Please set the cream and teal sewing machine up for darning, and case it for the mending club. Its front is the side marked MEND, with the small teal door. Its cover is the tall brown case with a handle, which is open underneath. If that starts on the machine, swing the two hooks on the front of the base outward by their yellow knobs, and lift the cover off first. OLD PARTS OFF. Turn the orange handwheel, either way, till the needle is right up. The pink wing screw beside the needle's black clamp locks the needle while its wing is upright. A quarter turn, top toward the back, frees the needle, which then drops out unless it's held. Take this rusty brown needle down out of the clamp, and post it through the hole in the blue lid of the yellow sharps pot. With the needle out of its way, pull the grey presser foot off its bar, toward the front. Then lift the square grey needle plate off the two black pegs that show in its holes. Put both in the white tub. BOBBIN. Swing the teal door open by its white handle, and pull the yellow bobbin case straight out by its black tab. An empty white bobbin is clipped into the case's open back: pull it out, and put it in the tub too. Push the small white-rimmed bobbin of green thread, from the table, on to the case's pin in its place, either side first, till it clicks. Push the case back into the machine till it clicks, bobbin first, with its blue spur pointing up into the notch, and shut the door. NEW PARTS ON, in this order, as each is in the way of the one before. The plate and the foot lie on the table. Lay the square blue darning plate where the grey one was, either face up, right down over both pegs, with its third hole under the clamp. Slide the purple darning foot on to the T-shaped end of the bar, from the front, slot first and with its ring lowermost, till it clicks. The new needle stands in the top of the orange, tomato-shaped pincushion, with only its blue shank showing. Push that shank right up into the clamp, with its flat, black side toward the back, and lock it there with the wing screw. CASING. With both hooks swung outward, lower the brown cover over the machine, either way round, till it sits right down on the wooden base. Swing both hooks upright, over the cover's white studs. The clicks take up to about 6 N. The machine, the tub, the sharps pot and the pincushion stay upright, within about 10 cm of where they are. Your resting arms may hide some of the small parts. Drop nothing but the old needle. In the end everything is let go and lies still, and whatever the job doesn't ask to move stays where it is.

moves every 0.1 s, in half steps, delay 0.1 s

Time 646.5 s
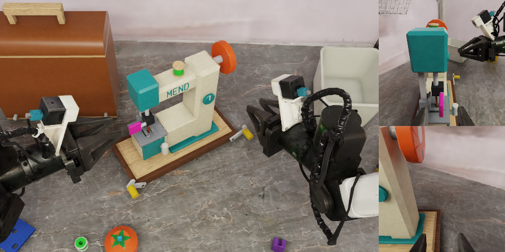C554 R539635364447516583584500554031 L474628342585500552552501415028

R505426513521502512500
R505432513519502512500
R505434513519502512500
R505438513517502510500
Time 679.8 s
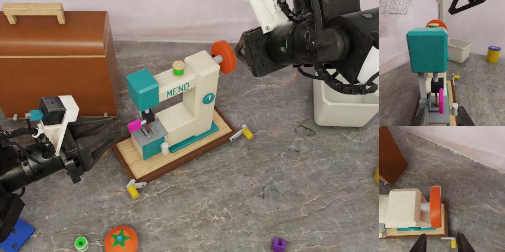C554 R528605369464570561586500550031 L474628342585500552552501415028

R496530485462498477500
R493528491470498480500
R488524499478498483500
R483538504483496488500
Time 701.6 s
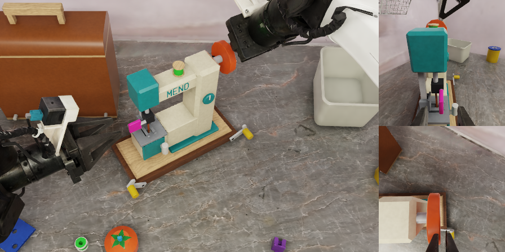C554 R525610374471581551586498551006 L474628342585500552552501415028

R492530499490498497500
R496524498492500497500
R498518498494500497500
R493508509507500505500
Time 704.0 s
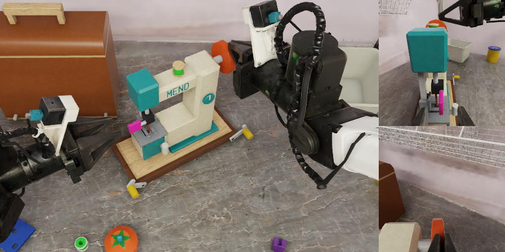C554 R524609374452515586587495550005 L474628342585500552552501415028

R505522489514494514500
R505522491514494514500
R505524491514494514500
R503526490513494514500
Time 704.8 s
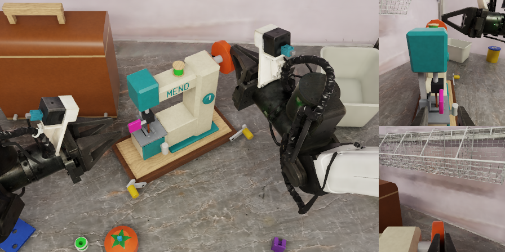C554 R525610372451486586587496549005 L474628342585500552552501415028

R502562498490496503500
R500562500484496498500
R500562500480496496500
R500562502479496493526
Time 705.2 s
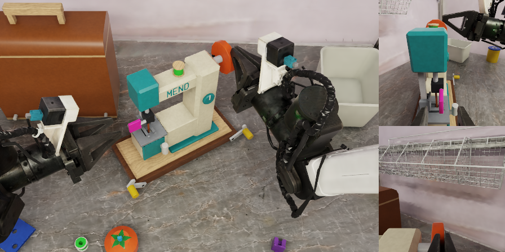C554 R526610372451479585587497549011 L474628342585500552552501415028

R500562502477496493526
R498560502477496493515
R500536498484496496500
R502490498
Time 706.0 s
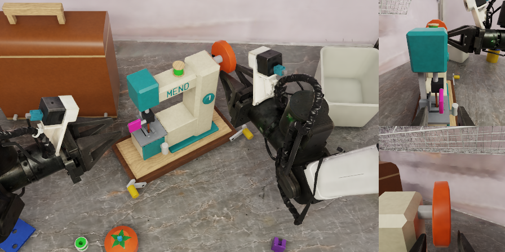C554 R525622371448496585585500552031 L474628342585500552552501415028

R514492486491502493500
R514498487485502490500
R516498488481502488500
R513496489482502486500
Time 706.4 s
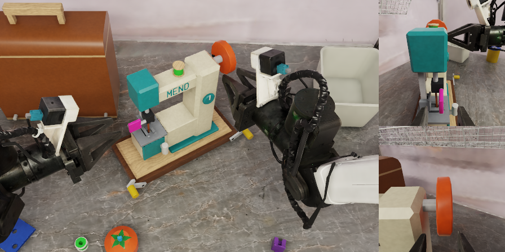C554 R526622368448504585585502552031 L474628342585500552552501415028

R510480497487502486500
R506460503495502489500
R503454508501502494500
R503456508506502497500
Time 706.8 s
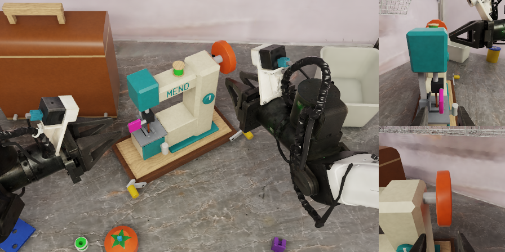C554 R527620367448513584585502552031 L474628342585500552552501415028

R503468506506502497500
R503474506506502497500
R503470506510502499500
R503464508512502499500
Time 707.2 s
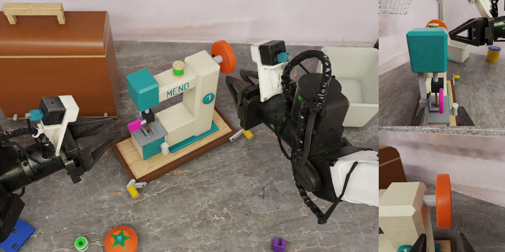C554 R527621367448516584585502552031 L474628342585500552552501415028

R503464506512502499500
R503466506510502501500
R504478504508502501500
R504492502
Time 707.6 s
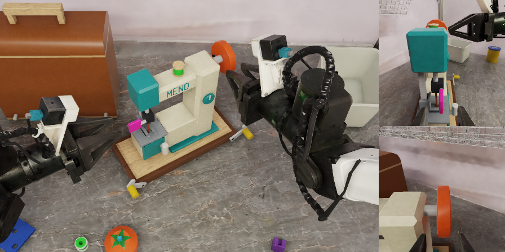C554 R526617368448512585585499552031 L474628342585500552552501415028

hold
hold
hold
hold
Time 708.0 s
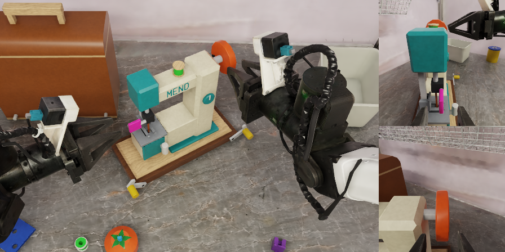C554 R527616368448511585585499552031 L474628342585500552552501415028

R500520498485500494500
R503538494469500486500
R503534494464500484500
R503520494464500482500
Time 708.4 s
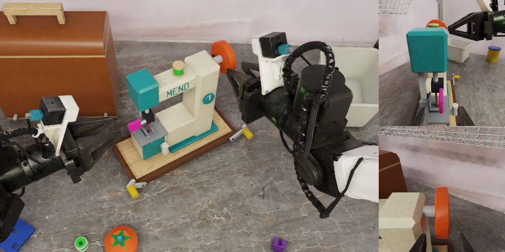C554 R527618368449519584585500552031 L474628342585500552552501415028

R503514492466500482500
R503518492464500480500
R503524488462502479500
R502526486462500479500
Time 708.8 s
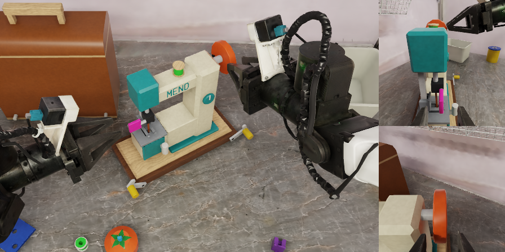C554 R527615369451533581586500552031 L474628342585500552552501415028

R502524484462500479500
R502522484462500479500
R500524484460500479500
R498532482458500477500
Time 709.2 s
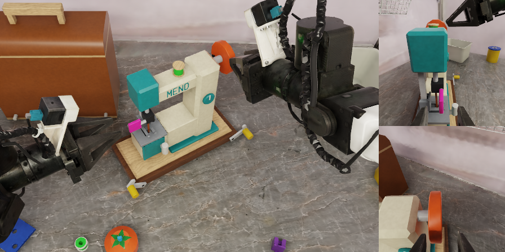C554 R528611370455543578586499551031 L474628342585500552552501415028

R496544481454498477500
R494554479453498474500
R492556479451498474500
R493552477451496474500
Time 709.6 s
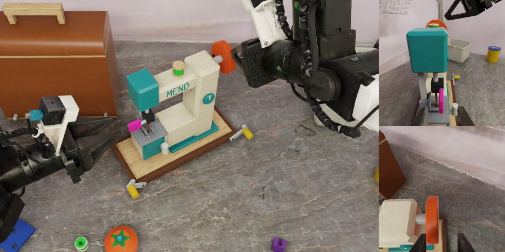C554 R528610372460558572587499549031 L474628342585500552552501415028

R492550479452496476500
R493552477452496476500
R493552475452498476500
R491552475452496476500
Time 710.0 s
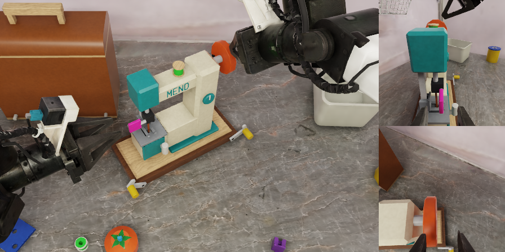C554 R527609374465569563587499550031 L474628342585500552552501415028

R493548475456496477500
R493546475458496479500
R490542481466496482500
R486536486471496487500
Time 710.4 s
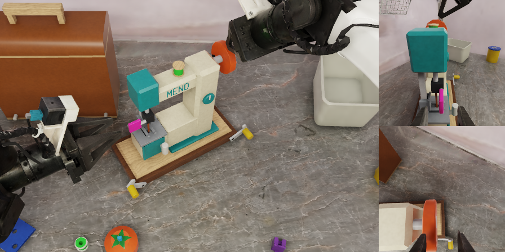C554 R526609376469576557587498550031 L474628342585500552552501415028

R488538480477496489491
R493540477479496489491
R495542473481496492482
R493538475483496492485
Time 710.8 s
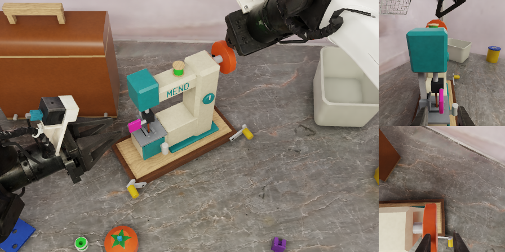C554 R526609376470579554587498550017 L474628342585500552552501415028

R493536477483496492491
R492536479483496492500
R492532481485496494500
R496524485490498497500
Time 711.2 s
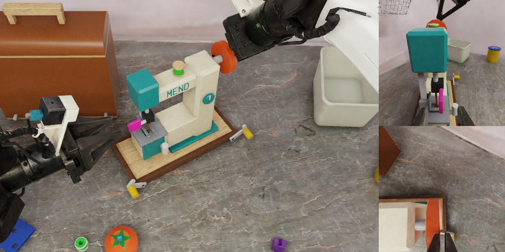C554 R525610375471581551586498551006 L474628342585500552552501415028

R497524488490498497500
R492512499504498504500
R489502511517498512500
R489502509526498515500
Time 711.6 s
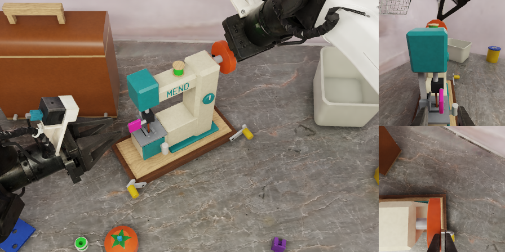C554 R525610375470578554586498551006 L474628342585500552552501415028

R489500509530498520500
R489500507530498520500
R491502507528496521500
R491502505528496521500
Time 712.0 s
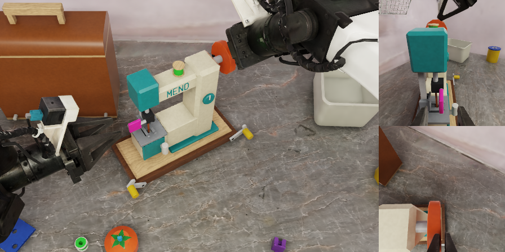C554 R525610375466569564586496550006 L474628342585500552552501415028

R492502503527496523500
R494504501527496523500
R494504499527496523500
R494506499525496523500
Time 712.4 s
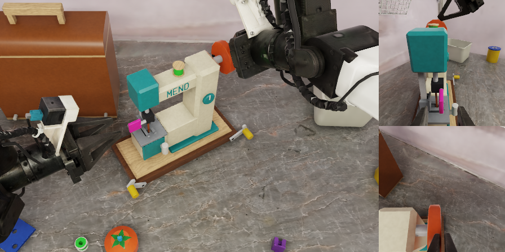C554 R525610374461555574586495550006 L474628342585500552552501415028

R496506498525496523500
R496508496523494523500
R497508494523494523500
R497510494524494521500
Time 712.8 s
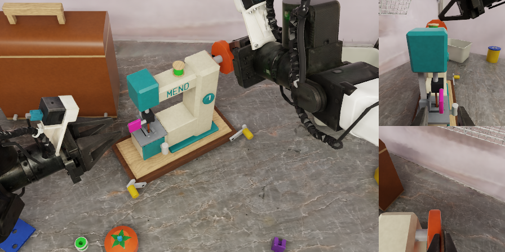C554 R525610374456540580587495550006 L474628342585500552552501415028

R499512492522494521500
R499512490522494521500
R499514490520494520500
R499516488520496518500
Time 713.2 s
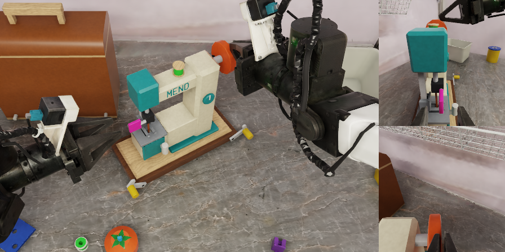C554 R525610374453523585587495549006 L474628342585500552552501415028

R501518488518494518500
R501518490518494518500
R501518492520494518500
R501518492518494518500
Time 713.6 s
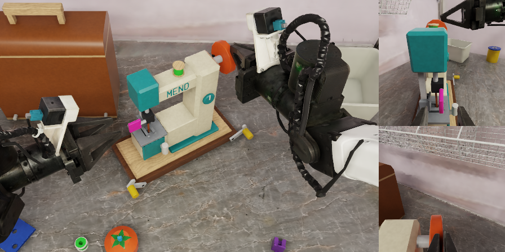C554 R525610373451508587587495549006 L474628342585500552552501415028

R501520490518496516500
R501524490516496516500
R503526490514496514500
R503532492513494514500
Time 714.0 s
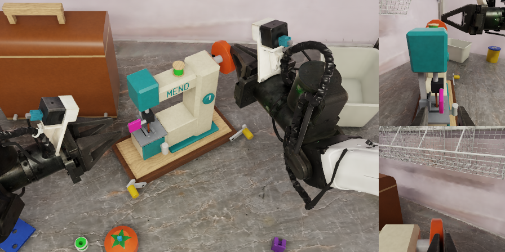C554 R525610373451493587587495549006 L474628342585500552552501415028

R503536492509494511500
R503550494501494508500
R501562494491496505500
R500564496486496500500
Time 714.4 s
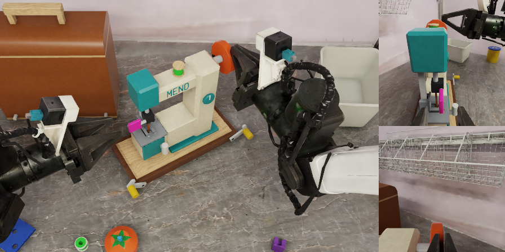C554 R525610372451482585587496549006 L474628342585500552552501415028

R500562496482496498500
R500562498480496496500
R500562498478496495525
R500562498478496495525
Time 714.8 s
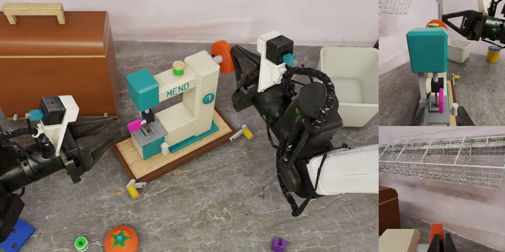C554 R525610372451481585587496549017 L474628342585500552552501415028

R500562498478496495514
R502528496490498499500
R506468499509500505500
R508442501519500508500
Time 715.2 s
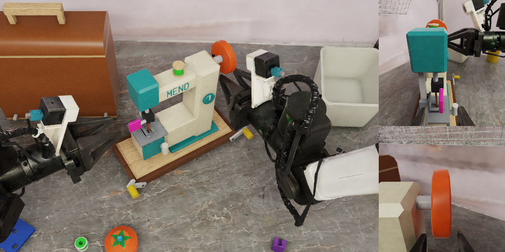C554 R524625372448499586586500552030 L474628342585500552552501415028

R511442493519502508500
R512444485519500508500
R516450482517502506500
R516458482515502506500
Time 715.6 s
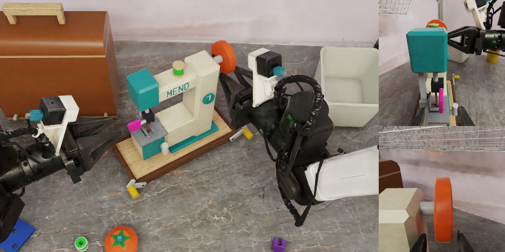C554 R525623370448495585585500552030 L474628342585500552552501415028

R514466484514502504500
R514470484512502503500
R516474482510502503500
R516472484510502503500
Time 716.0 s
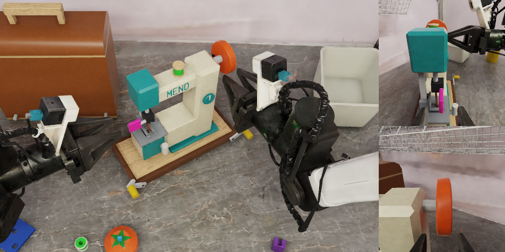C554 R526623368448495585585500552030 L474628342585500552552501415028

R513470489510502503500
R511468495512502503500
R508470497510502503500
R508472497510502503500
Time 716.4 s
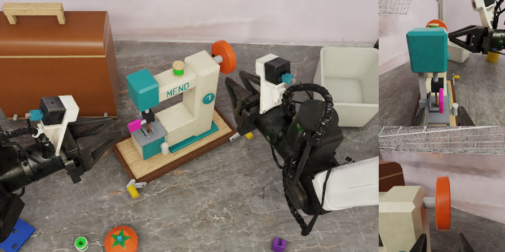C554 R527622367448495585585500552030 L474628342585500552552501415028

R506472497510502503500
R506476497510502503500
R504482496506502501500
R504492498
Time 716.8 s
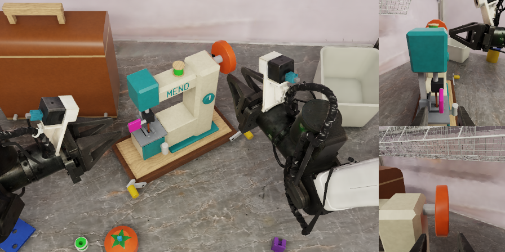C554 R527619367448491585585499552030 L474628342585500552552501415028

hold
R502504502
R500508502
R500508502
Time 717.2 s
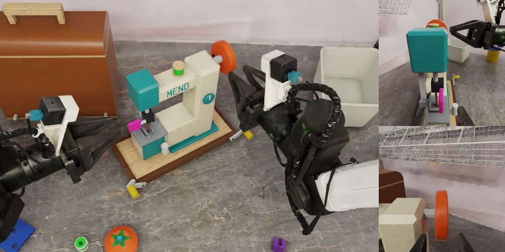C554 R528618367448490585586499552030 L474628342585500552552501415028

R500508502
R498508502
R498508502
R498508502
R498506502
R502522496485500494500
R505538491471500489500
R506532487467500486500
R506516487470500484500
R505510491472500485500
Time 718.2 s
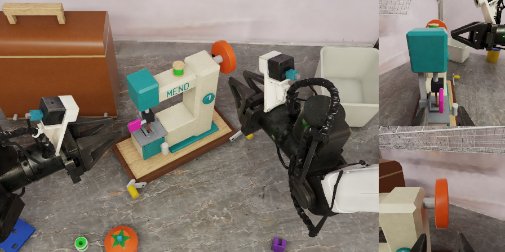C554 R528621365448504586586500552030 L474628342585500552552501415028

R502508496472500485500
R502500502474500485500
R502494502475500487500
R502492500476500485500
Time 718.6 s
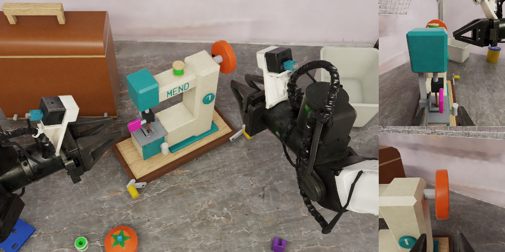C554 R529621364449518584586501552030 L474628342585500552552501415028

R502492498476500485500
R502490498476500485500
R500488496476500485500
R500488496474500485500
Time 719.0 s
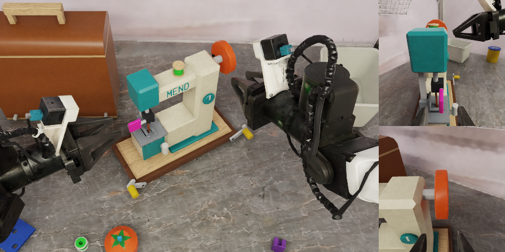C554 R529620365450529582585501552030 L474628342585500552552501415028

R500486496474502485500
R503486494474502485500
R503486492474502483500
R501488490472500483500
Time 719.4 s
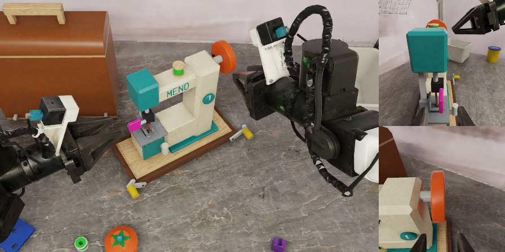C554 R530618365453542578586501551030 L474628342585500552552501415028

R499488490472500483500
R495492489470498482500
R495504491466498480500
R493514491464498480500
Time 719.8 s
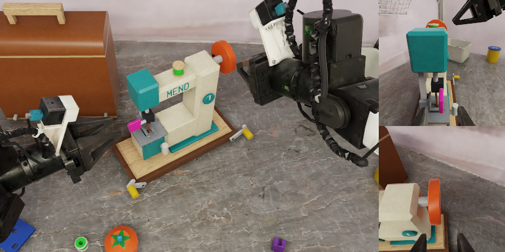C554 R530611366458554573586500550030 L474628342585500552552501415028

R493518489462498477500
R494516485462498477500
R493512487462498479500
R495510487464498480500
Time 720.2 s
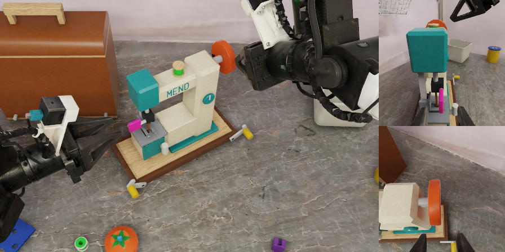C554 R529610367462565566586500550030 L474628342585500552552501415028

R495510487466498480500
R493510489468498482500
R491510489472498483500
R488508497479498488500
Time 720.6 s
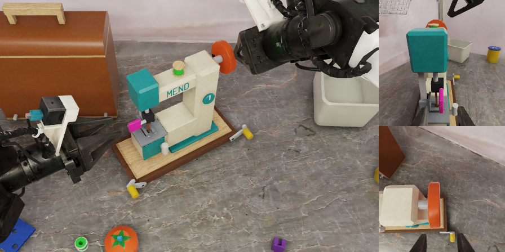C554 R528607369467575557586499550030 L474628342585500552552501415028

R488506503485498490500
R483518510491498493500
R480528518495498495500
R478542514492498497500
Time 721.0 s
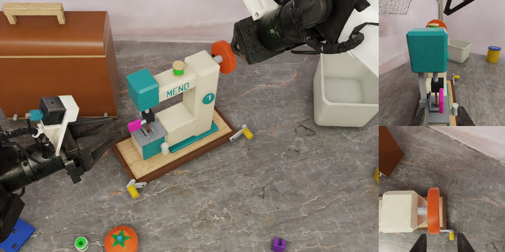C554 R527608371469577555586499550031 L474628342585500552552501415028

R478544516492498497500
R480532512496498498491
R483518508498498500491
R485510506500498500482
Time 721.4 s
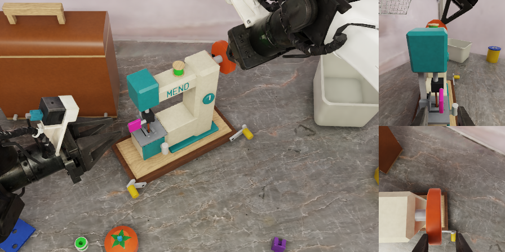C554 R526612372468579552586500552022 L474628342585500552552501415028

R489510507500500498485
R495510509500502498491
R497512512
R497512512
